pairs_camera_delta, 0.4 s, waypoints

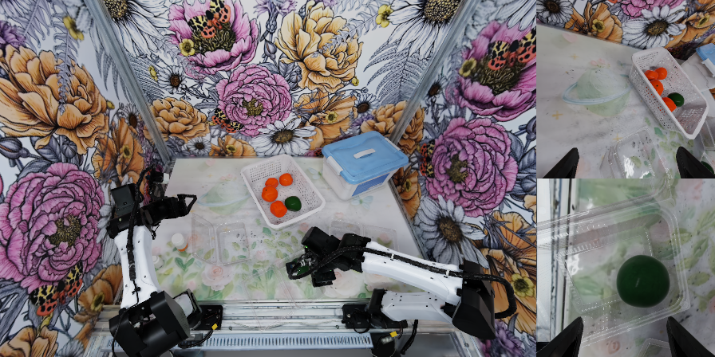R 143 309 770, -27 53 80, -16 -85 51, 74. L -284 72 766, 42 -25 87, 88 -13 -46, 86. Camera 886, 1 -64 -77

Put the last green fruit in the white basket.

R: position x=-21 y=+17 z=+52 rotation rx=+5.0 ry=+6.9 rz=+10.4 grip=+1 | L: position x=+0 y=+0 z=+0 grip=+1
